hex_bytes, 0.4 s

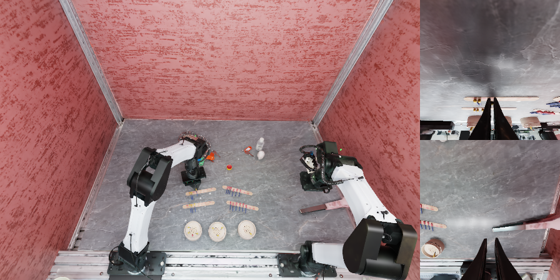R 394 746 377, 0 98 21, 100 0 -1, 13. L -53 861 424, 9 96 -26, 97 -2 26, 4. Camera 882, 1 77 63, 100 -1 0

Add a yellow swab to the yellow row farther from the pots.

800800800800800800D9D8068068007FE7F27FDFFF
